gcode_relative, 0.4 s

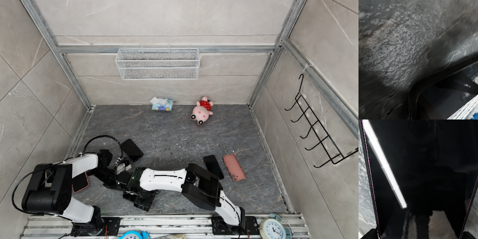R 109 82 25, -1 -2 -100, 94 -33 -1, 72. L 158 210 16, -24 -53 -81, -26 -77 58, 10. Camera -117 -57 888, 64 -1 -77, -1 -100 0

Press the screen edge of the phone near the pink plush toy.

T1 G91 G1 X0.0 Y0.0 Z-0.4 A-0.1 B-0.2 C0.0 S71.7
T2 G91 G1 X1.4 Y0.7 Z0.9 A-0.4 B-0.6 C-0.3 S0.0
